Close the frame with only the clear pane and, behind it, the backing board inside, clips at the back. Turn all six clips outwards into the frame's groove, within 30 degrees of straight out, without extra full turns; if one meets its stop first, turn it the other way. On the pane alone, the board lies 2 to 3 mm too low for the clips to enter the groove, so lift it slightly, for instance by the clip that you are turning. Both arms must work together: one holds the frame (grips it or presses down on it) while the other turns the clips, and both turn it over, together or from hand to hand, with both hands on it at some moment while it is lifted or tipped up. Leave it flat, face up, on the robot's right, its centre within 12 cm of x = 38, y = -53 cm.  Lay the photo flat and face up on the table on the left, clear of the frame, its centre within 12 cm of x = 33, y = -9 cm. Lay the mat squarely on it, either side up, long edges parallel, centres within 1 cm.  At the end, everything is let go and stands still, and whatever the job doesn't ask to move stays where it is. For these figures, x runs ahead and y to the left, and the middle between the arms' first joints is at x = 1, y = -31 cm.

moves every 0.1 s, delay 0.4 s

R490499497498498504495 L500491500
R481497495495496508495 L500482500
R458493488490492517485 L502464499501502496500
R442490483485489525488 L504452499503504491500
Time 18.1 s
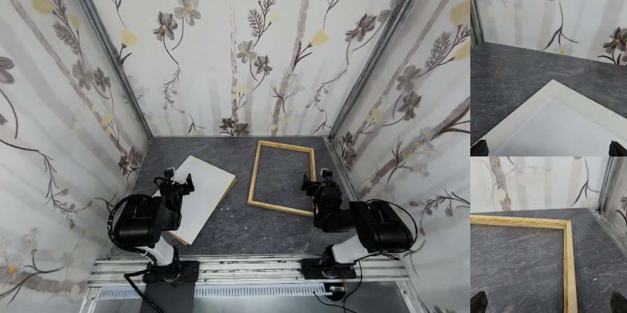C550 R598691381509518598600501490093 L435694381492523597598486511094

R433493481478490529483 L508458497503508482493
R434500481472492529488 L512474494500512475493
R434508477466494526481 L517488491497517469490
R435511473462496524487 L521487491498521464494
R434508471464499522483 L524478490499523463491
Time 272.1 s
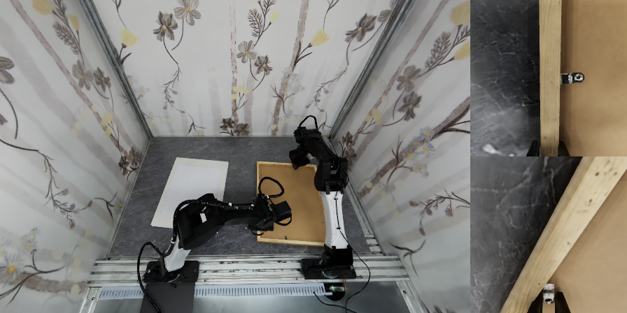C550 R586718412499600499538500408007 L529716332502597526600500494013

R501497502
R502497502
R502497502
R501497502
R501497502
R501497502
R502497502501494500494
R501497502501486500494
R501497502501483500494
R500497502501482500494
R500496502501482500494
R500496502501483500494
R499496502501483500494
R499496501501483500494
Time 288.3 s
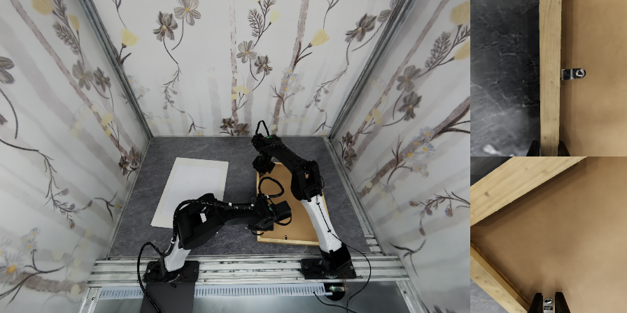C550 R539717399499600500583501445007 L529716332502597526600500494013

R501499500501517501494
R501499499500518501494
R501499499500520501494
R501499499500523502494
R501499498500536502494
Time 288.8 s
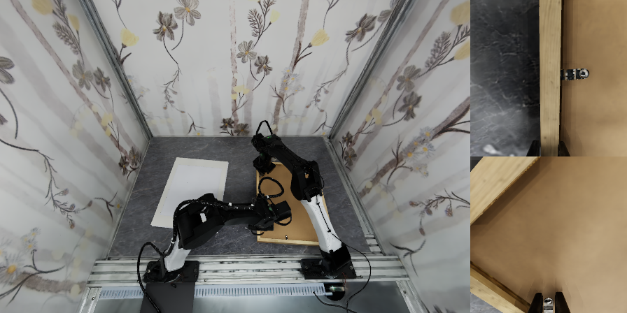C550 R539717399500600500572500431007 L529716332502597526600500494013

R501500498500547502494
R501500497500551502494
R500500497500551502494
R500499497500536502494
R500498498500523502494
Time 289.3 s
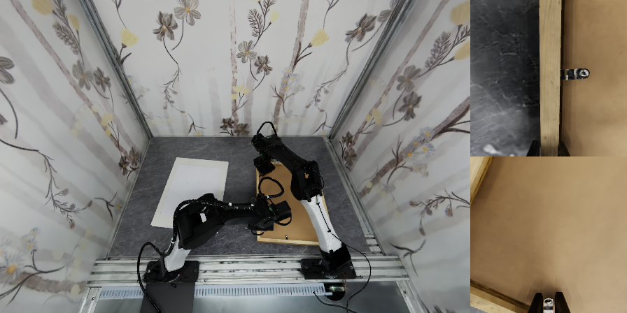C550 R539717399501600500550499413007 L529716332502597526600500495013

R500500498500512502514
R500501498500507502510
R500494498500504502506
R500488495499503502500
R500483495
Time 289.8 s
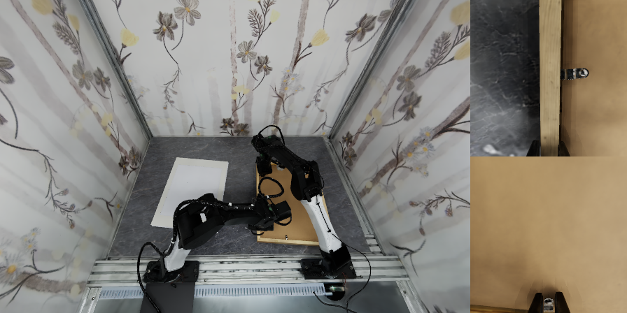C550 R539718399501600500507499400008 L529716332502597526600500494013

R500479496
R500478496
R500479494
R501485491497501501500
R501490491497501501500
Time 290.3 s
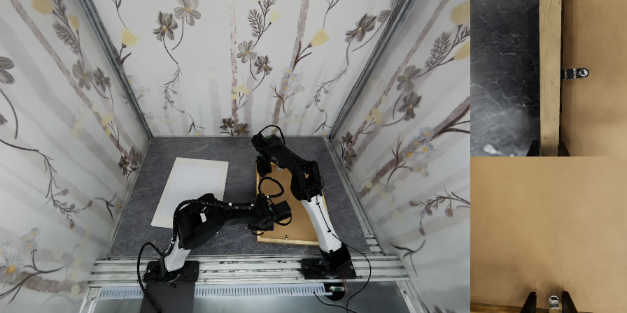C550 R539717400501600502503501400016 L529716332502597526600500494013

R501494491497501501500
R501496492497501502500
R501496492497501502500
R501496492497501502500
R500496492497500502500
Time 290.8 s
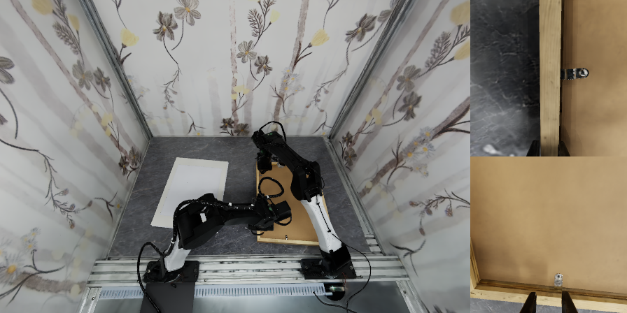C550 R539712401501600503503503400016 L529716332502597526600500494013

R499496493498500502500
R499497496
R499499497
hold
hold
hold
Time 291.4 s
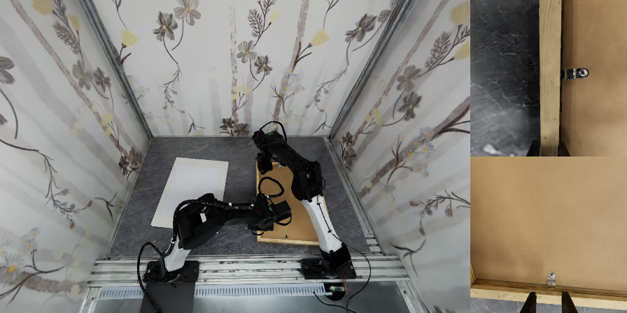C550 R539711399500600502503501400016 L529716332502597526600500494013

R500500502
R500500502
R500500502
R500500502
hold
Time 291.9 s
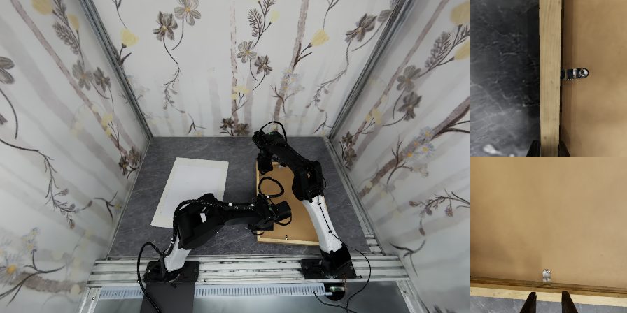C550 R539711398499600500503500400016 L529716332502597526600500494013

hold
hold
L500500500500500500520
L499500500500500500520
L500500500500500500516
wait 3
L500489500
L499479500
L500467501
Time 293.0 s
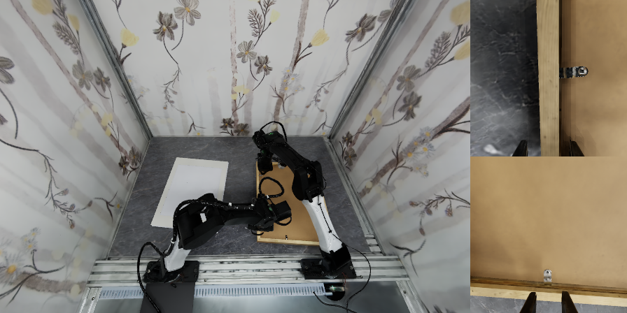C550 R539711398499600501503501400016 L529716332501597525600500493031

L504455502501499497500
L498456505502499496500
L488464507501499497500
R499498493502491498500 L466468513
R497495486504481497500 L450468519
R494489473507463494510 L440466523
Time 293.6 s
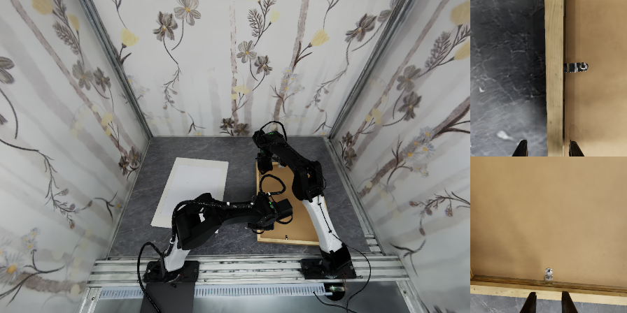C550 R539710399499600501503501400016 L528710332500597525600502493031

R489480466512449493510 L440464523
R483476464515438492510 L443463520499502491500
R482477466517434491505 L443462518497503485500
R484485471517435489500 L445457516498504473507
R487494472516436487500 L453452515501507463507
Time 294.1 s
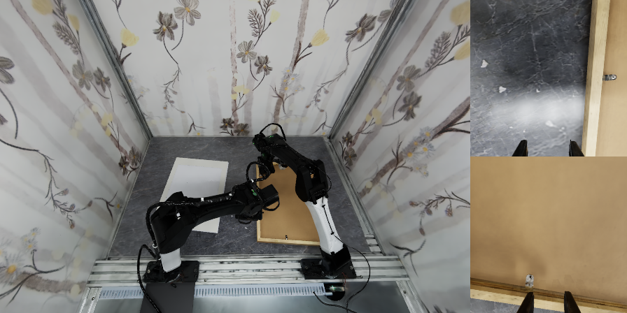C550 R540711392503600502521501402022 L513697338501597525600500496031

R488499473515439485500 L461452512510511459508
R488500475515441485500 L470451513518514458500
R490506485513456489500 L476449515530517462506
R493512495510471492500 L476444519540519465500
R495515504507484496500 L484449518540518473500
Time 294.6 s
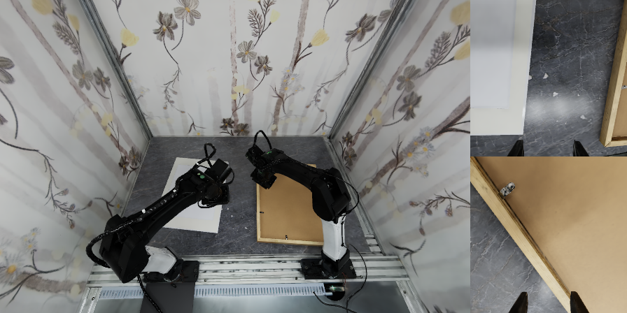C550 R535703374504598520584507447029 L485682345525594525596474503038

R498516506505492497500 L493454516538517480500
R499512505504495498500 L506464511528516488500
R500510503503497498500 L508473508520512493500
R501510501501498498500 L507478507515509496500
R502510500 L505482506512506497500
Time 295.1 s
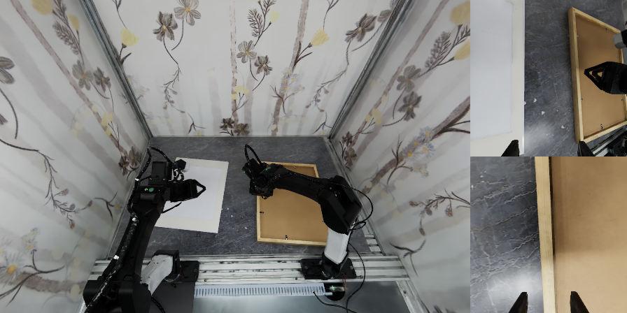C550 R532705367502595531599502489029 L467669350559566547579439487045

R502510499 L503484507511504498500
R502510499 L502485507510503498500
R502509499 L501487506508502498500
R502508499 L501491504506501499500
R501506500 L501494502504501500500
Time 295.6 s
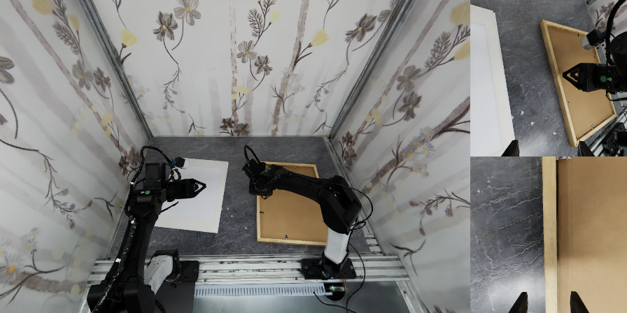C550 R531706368500594534600502492029 L469664350568555549572437471045

R501505499 L500497501
R500503499
hold
hold
hold
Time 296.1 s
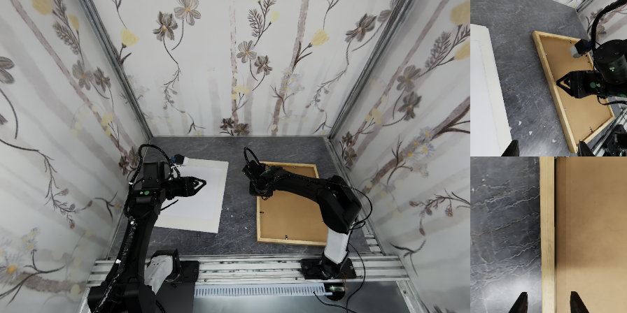C550 R532708368502594534600501493029 L469661352570550551570438464045

R500503499
R499506499
R499512499500499500500
R498514499
R497513499
R496510500
R495508500
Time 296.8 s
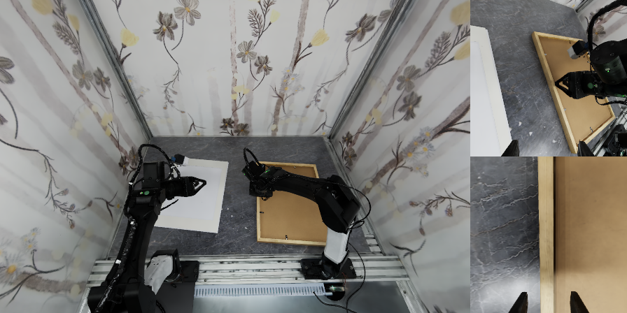C550 R532709368502594534600500493029 L469661352570550551570439464045

R496508500
R496507500
R497506500
R497505500
R497503500
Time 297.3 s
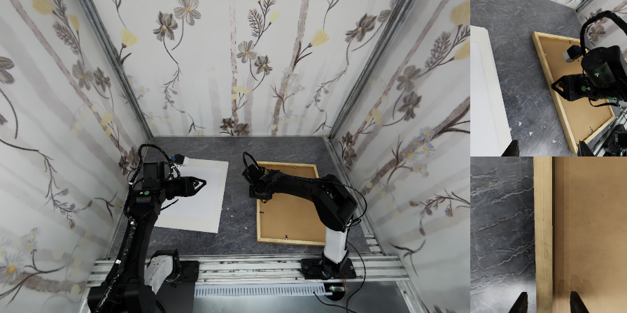C550 R532714368503594533600500493029 L469661352570550551570439464045

R497502499
R498501499
R498500499
R498500499
R498500499
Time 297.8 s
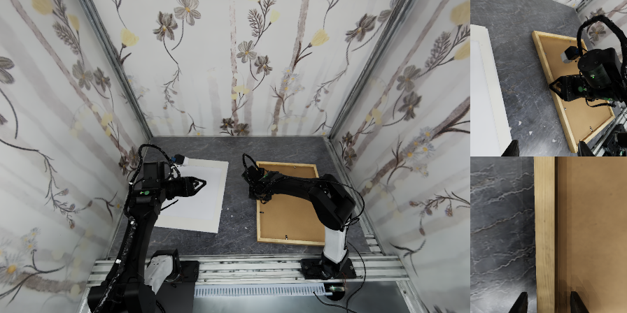C550 R532716368502594534600500493029 L469661352570550551570438464045

R498500499
hold
hold
hold
hold
R500500500500500500471
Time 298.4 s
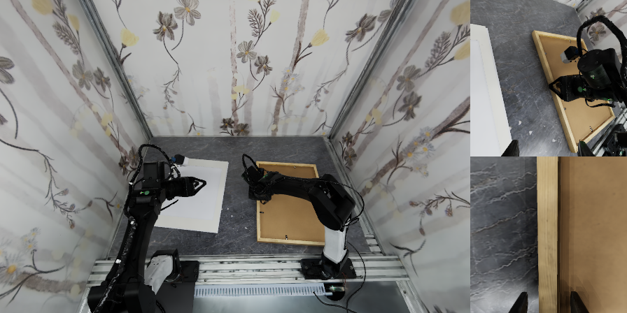C550 R532717368502594534600501493029 L469661352570550551570438464045

R500500500500500500471
R500500500500500500489
R500500499500500500489
R500500499500500500489
hold
hold
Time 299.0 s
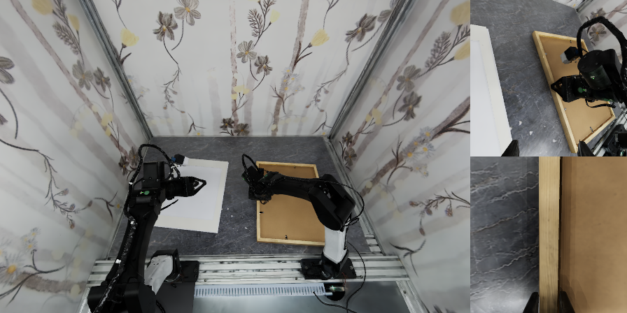C550 R532717368502594534600500494013 L469661352570550551570439464045

R500495499500501502490
R500490499
R501479499500501505490
R501467500501501507490
R501448501501501512490
R501431502502501515490
R502430504502501515490
R501436505503500512490
R501452505503499507490
R501464505504499503490
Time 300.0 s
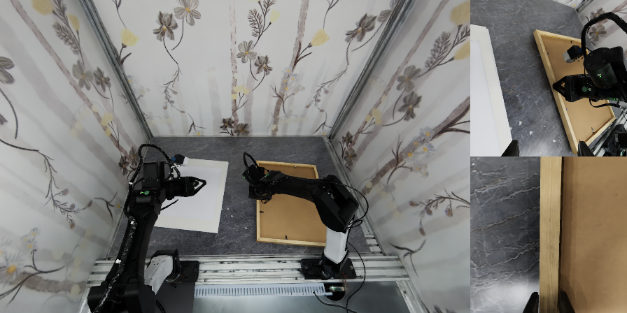C550 R531712367497594534600505494013 L469661352570550551570439464045

R502469505505499502490
R502470506505499502490
R502470507506499502490
R502470507506499502490
R501472507506499502490
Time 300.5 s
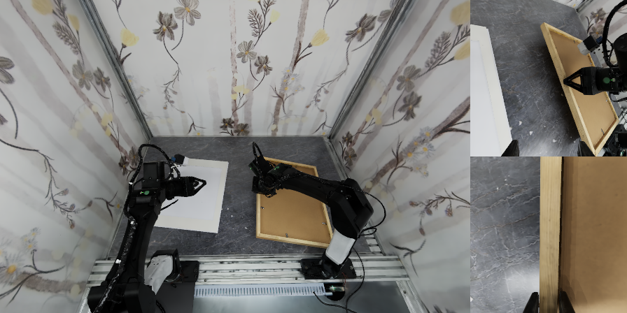C550 R531702367487594531598516492013 L469661352570550551570439464045

R501478508506499501490
R501488506504499500490
R502498504
R503503502
R502503502
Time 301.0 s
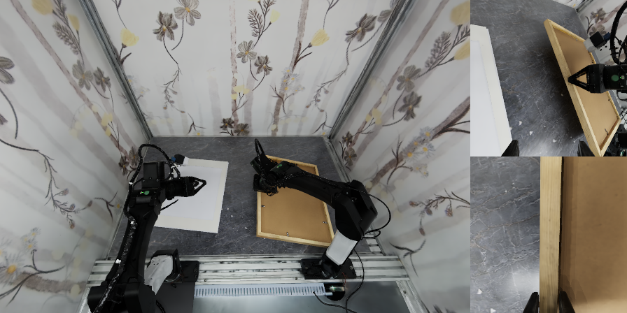C550 R531696367485593533598519492013 L469661352570550551570439464045

R502503503
R501503503
R501503502
R501503502
R500503502
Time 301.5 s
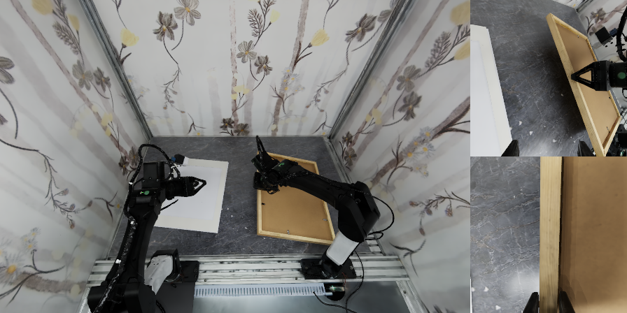C550 R531693368484593534598519494013 L469661352570550551570439464045

R500503501
R499503501
R499503501
R500503500
R500503500
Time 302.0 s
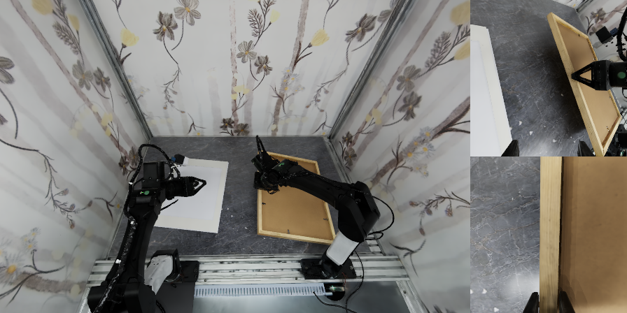C550 R531693369485592535598518494013 L469661352570550551570439464045

R500503499
R499495502500501502490
R499485505500501504490
R496463513501502510490
R492442519502503517490
R486427525502503523490
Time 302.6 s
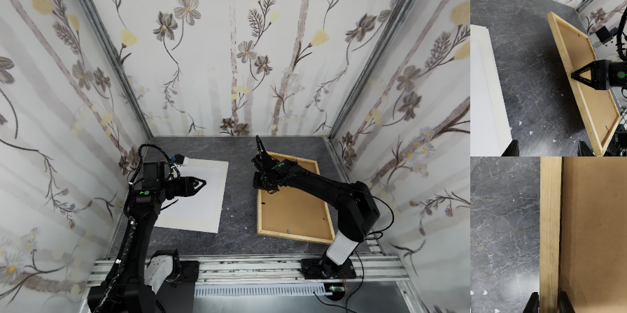C550 R531693369485592536598519494013 L469661352570550551570439464045

R483422525502503526490
R481424525501503528490
R479429527501503528490
R478438528500502529490
R477441529501502530490
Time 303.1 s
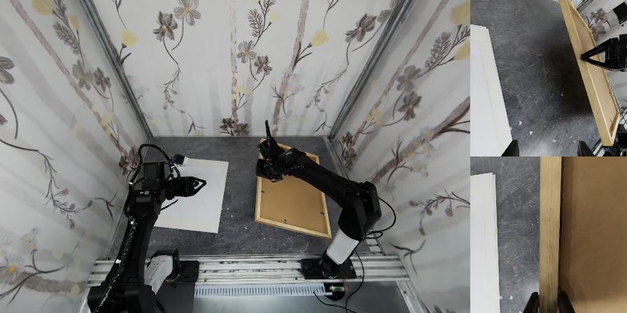C550 R531678378476588541594531489013 L469661352570550551570439464045

R477441528503502532490
R477438528505502533490
R478436527508502535490
R479434528511502536490
R480434526514501536490
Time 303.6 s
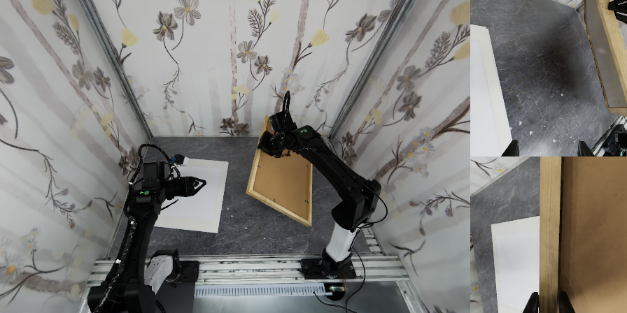C550 R529654394458576549581556482013 L469661352570550551570439464045

R480433525516500536490
R481437521518500535490 L504496505499499495500
R483441516519499534490 L508493509498498491500
R486441509520498534490 L518484521495497481500
R488429502523498534490 L527476529493498472500
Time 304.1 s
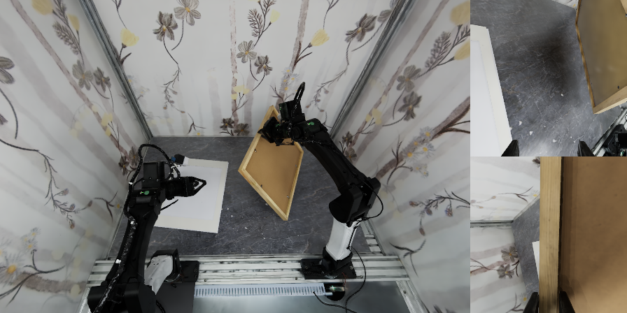C550 R528643405447562558560576474013 L469661352570550551570439464045

R491418496527497534490 L536470535489501465500
R494420492527497534490 L538466537487503461500
R494429488526495532490 L540462538484507461500
R494435485525493531490 L541457538482511461500
R495442483522492528490 L540454536481515464500
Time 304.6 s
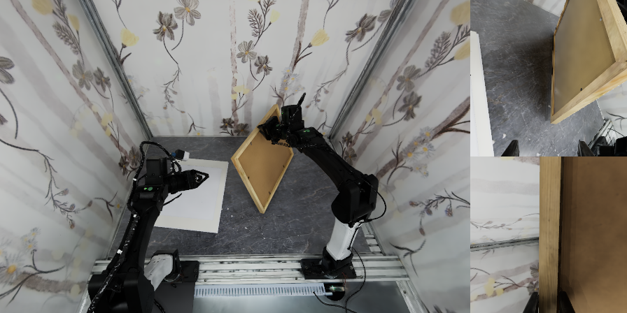C550 R529645414443546569539588474013 L473658359575541552561426471045

R496447480520490526490 L538448533483517468500
R492452480518489523490 L530452521488516475500
R489455480516488520490 L523461510491514482500
R485457481514487516490 L514473499495510489500
R484458480513486514490 L509482495498507493500
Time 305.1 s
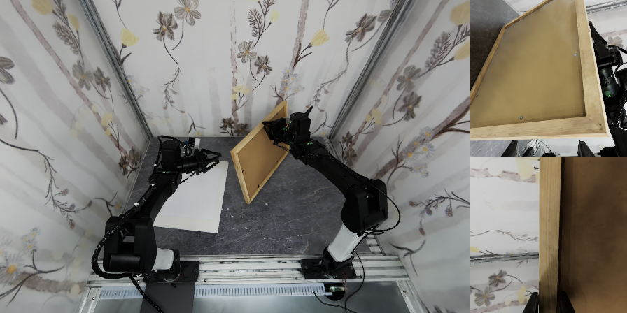C550 R534641415443523579519597485013 L487650378591516539520402493045

R483459480512486513490 L506490494500504496500
R483459480511486512490 L505494496500503498500
R483459480511486512490 L505498497
R483459480511486512490 L505499497
R484459480511487511490 L504499498
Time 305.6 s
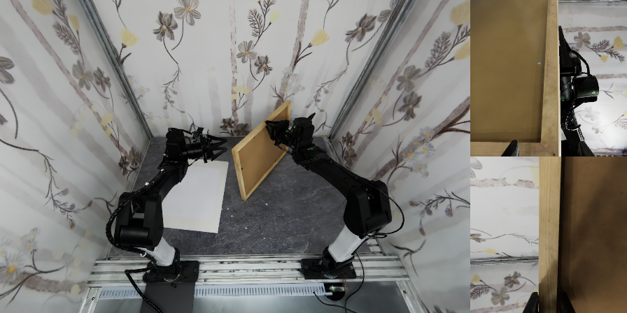C550 R536640415444514581511599491013 L493640383596501528501400501045

R485461482510488510490 L502500499
R488464485510490508490
R491469488510492505490
R494474493511495502490
R498478496510498501490
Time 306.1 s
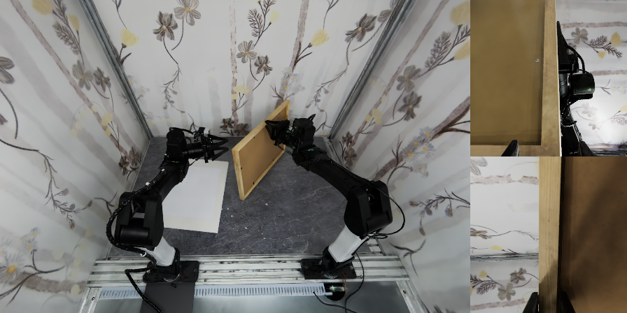C550 R535638414441510580507599492013 L494639382597500526499400501045

R500482499509500500490
R501487500507501499490
R501492501505501499490
R501497501503501498490
hold
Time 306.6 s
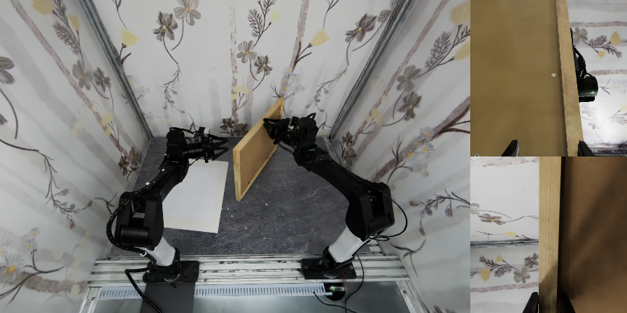C550 R532632411433503574500600495013 L494639382597500525499400501045

hold
hold
hold
hold
hold
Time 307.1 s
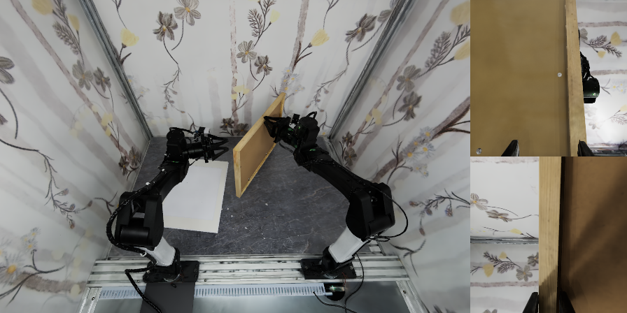C550 R532629411433499574501600501013 L494639382597500525499400501045

R501506502500499502490 L506500501
R501511502501497503490 L512500501
R501519502503495504490 L522500502500498500500
R501526503503493505490 L529498505500496500500
R500530505501494504490 L531497508500494500500
R500530507500496503490 L528496510500494500500
R500527509498498502490 L516496511500493500500
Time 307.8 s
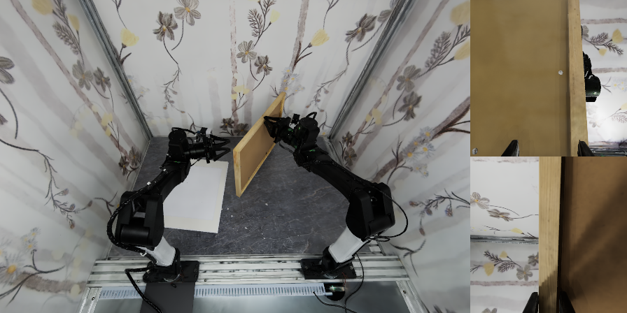C550 R532630410433497574500600503013 L497639381597500523499400501045

R500526508497499501490 L511497511500494500500
R500526509497500501490 L509496511501494500500
R501525509496500501490 L512495510501496500500
R501525509496500500490 L512495508501497500500
R501525509495500500490 L508495507501497500500
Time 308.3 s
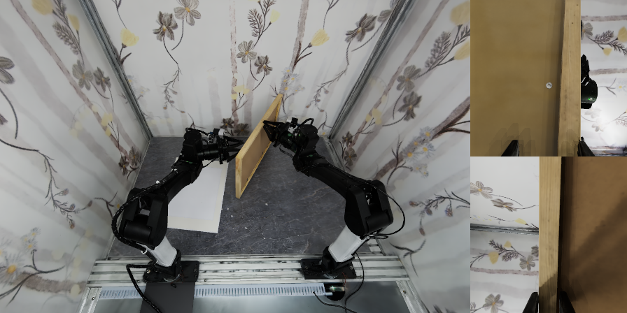C550 R531634409428492569496600508013 L509640381597500524500400502045

R500526509495500500490 L509496504
R500526509495500500490 L510496502
R500526510494500500490 L511495502
R498524508494500500490 L510495501
R497519505495500499490 L511492498
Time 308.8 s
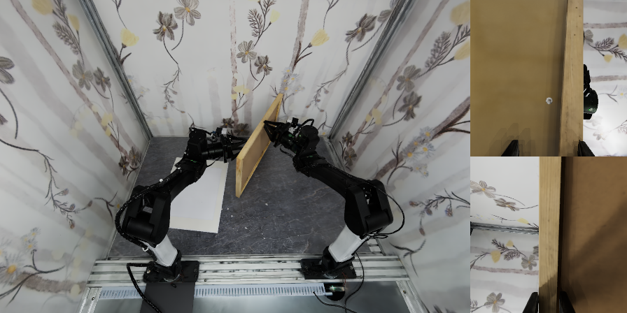C550 R532633409429490569495599510013 L512640384596500528500400502045

R498513502497500499490 L513490495504502499500
R498510501498500498490 L512489494504503499500
R497510501498500498490 L511489494504503499500
R496509500498499498490 L510489494504503499500
R496509500498499498490 L510489493504504499500
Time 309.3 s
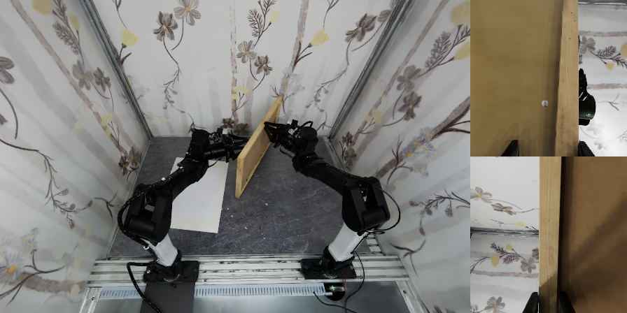C550 R533637411429491570494600507013 L514642386595502532501400504045

R496508499498499497490 L510489493504504499500
R496508499498499497490 L510489493504504499500
R496508499499499497490 L509489493504504499500
R496507499499499498490 L508489493504503499500
R497507499 L502493496503501499500
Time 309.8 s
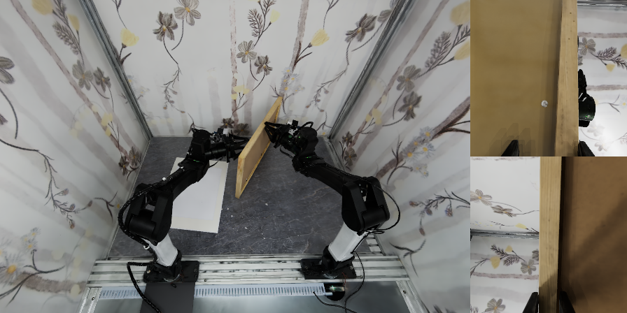C550 R534638412430491571493600506013 L514642387595502532501400504045

R498507500 L499498498
R498507500 L499498498
R498507500 L499498498
R498507500 L499499498
R498507500 L499499498
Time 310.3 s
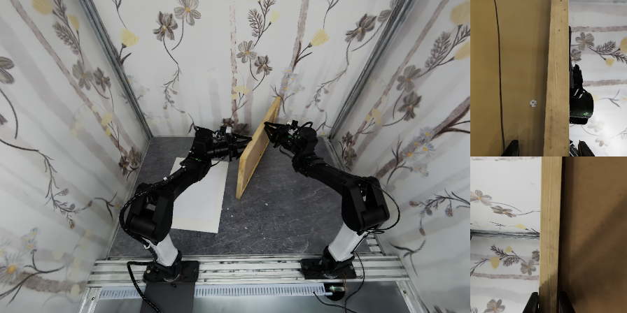C550 R533638412430491571493600506013 L517640386595501530500400501045

R498506500 L499500498
R498506500 L499500498
R499506500 L499501498
R499506500 L499501498
R499506500 L499501498
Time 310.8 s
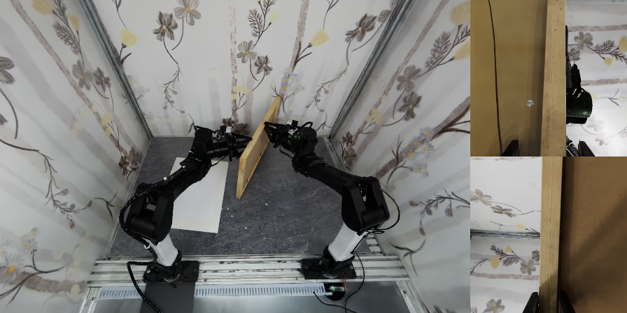C550 R533638411430491571494600507013 L517639385595500530500400500045

R499506500 L499502499
R499506500 L499500499498501500460
R499506500 L499498499498501500460
R499506500 L499497499499500500477
R500504500 L499497500499500500482
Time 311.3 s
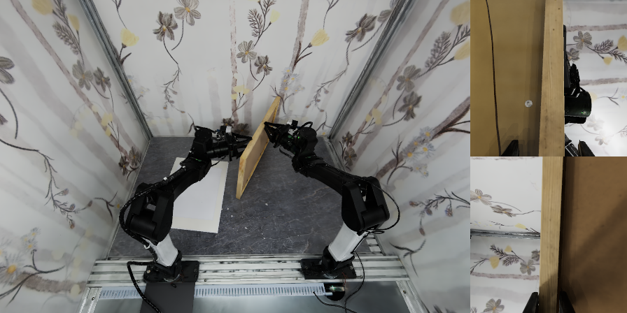C550 R533638411430491571494600507013 L517639385595499530500400500045

R500502500 L499497500499500500482
R500502500 L500497499500500500482
R500502500500499499521 L499497499
R500502500500499499521 L499497500
R500501500498499501517 L500497499
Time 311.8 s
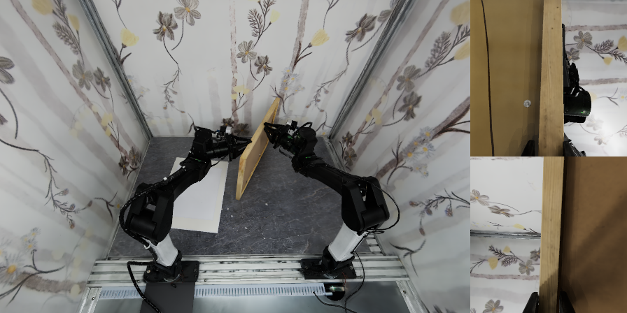C550 R533639411430492571494600506013 L517639385596500529499400501020

R502500501495500504500 L500497499
R503499501494500506500 L500497499
R503500501494500506500 L500497499
R506500498494500506500 L500497499
R510500494495500505500 L500497499
R518500486497501503500 L500497499
